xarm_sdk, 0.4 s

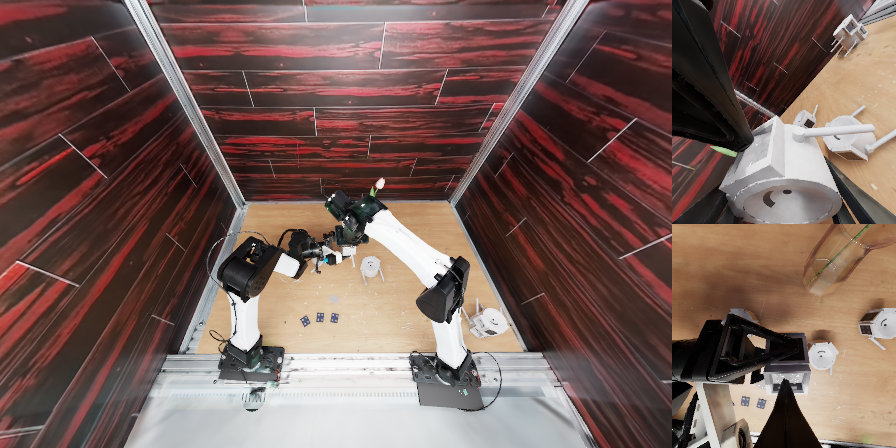R 341 6 205, 32 7 -95, 16 -99 -2, 0. L 359 7 150, 21 -98 0, -57 -12 -81, 72. Camera -58 26 795, 63 4 -78, 5 -100 -1
right.set_servo_cartesian([340.7, 5.6, 205.0, -178.8, -18.8, 8.9])
right.set_gripper_position(0)
left.set_servo_cartesian([359.2, 7.2, 149.8, -90.3, -35.6, -168.0])
left.set_gripper_position(649)

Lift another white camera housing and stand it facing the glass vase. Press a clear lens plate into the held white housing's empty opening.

right.set_servo_cartesian([340.6, 3.0, 200.8, -178.8, -18.8, 9.0])
left.set_servo_cartesian([359.1, 7.2, 149.8, -90.2, -35.5, -167.9])
left.set_gripper_position(281)
